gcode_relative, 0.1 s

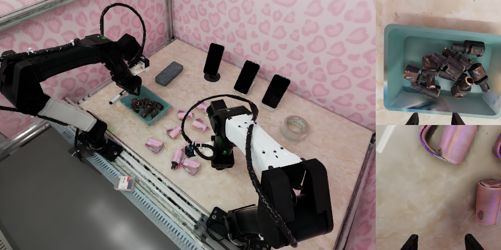R 151 -149 82, 0 0 -100, 85 53 0, 42. L 225 282 125, 24 -3 -97, -9 -100 1, 29. Camera -169 -224 733, 49 31 -81, 53 -84 0

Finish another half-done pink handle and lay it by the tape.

T1 G91 G1 X-1.0 Y8.5 Z0.0 A0.0 B0.0 C3.9 S41.6
T2 G91 G1 X0.0 Y0.0 Z0.0 A0.0 B0.0 C0.0 S28.8
